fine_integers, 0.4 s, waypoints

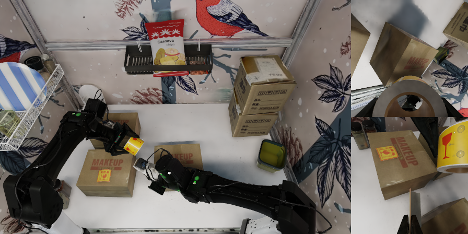R 213 59 204, 46 70 -55, 88 -44 18, 1. L 326 125 240, 8 -70 -71, 48 -60 64, 67. Camera -116 -43 909, 65 -2 -76, -4 -100 -1
21272,5887,20409,-20505,-14139,-12365,122,32592,12491,24013,22844,6330,-1485,6714

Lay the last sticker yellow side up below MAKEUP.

21933,2410,21377,-21386,-6179,-10525,0,24295,12452,23284,25329,1659,2464,5519
